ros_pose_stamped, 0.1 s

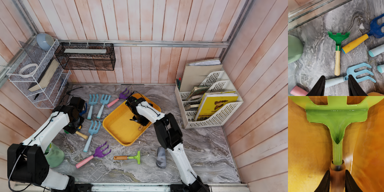R 390 -67 18, 9 -18 -98, -55 -83 10, 21. L 305 337 129, 17 36 -92, 91 -42 0, 38. Camera -82 -72 933, 61 1 -79, 1 -100 0
right_pose: {position: {x: 0.3904, y: -0.0672, z: 0.0177}, orientation: {x: 0.953, y: -0.284, z: 0.070, w: 0.074}}
right_gripper: {position: 0.0214}
left_pose: {position: {x: 0.3055, y: 0.3367, z: 0.1295}, orientation: {x: -0.826, y: -0.527, z: -0.170, w: 0.109}}
left_gripper: {position: 0.0376}

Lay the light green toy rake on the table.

right_pose: {position: {x: 0.3873, y: -0.0687, z: 0.0497}, orientation: {x: 0.954, y: -0.284, z: 0.061, w: 0.080}}
right_gripper: {position: 0.0000}
left_pose: {position: {x: 0.3055, y: 0.3369, z: 0.1296}, orientation: {x: -0.826, y: -0.527, z: -0.170, w: 0.110}}
left_gripper: {position: 0.0381}
